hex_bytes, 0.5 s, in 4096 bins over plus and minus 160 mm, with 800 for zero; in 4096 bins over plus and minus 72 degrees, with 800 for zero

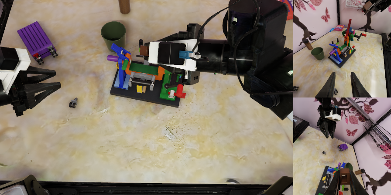R 8 386 266, -91 31 29, 7 -57 82, 22. L -219 481 257, 84 32 44, 46 1 -89, 32. Camera 712, -1 91 41, 100 1 0

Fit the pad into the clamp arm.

6D79C280972D659BD7FFF8058027FF800800800A8D
